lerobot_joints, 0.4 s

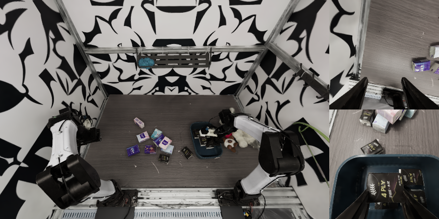R joints 4 100 64 -56 -35 -91, 287 -189 75, -6 58 -82, 100 8 -2, 53. L joints 33 86 76 -72 3 19, 244 453 161, 14 2 -99, 25 -97 1, 67. Camera -54 65 801, 63 0 -78, 0 -100 0
{"right_j1.pos": 4.2, "right_j2.pos": 100.2, "right_j3.pos": 64.2, "right_j4.pos": -55.6, "right_j5.pos": -35.4, "right_j6.pos": -91.2, "right_grip.pos": 61, "left_j1.pos": 32.9, "left_j2.pos": 85.6, "left_j3.pos": 75.9, "left_j4.pos": -72.2, "left_j5.pos": 3.4, "left_j6.pos": 18.9, "left_grip.pos": 77}

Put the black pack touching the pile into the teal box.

{"right_j1.pos": 3.8, "right_j2.pos": 100.3, "right_j3.pos": 64.8, "right_j4.pos": -55.5, "right_j5.pos": -39.4, "right_j6.pos": -92.0, "right_grip.pos": 48, "left_j1.pos": 32.9, "left_j2.pos": 85.6, "left_j3.pos": 75.9, "left_j4.pos": -72.2, "left_j5.pos": 3.4, "left_j6.pos": 18.9, "left_grip.pos": 78}
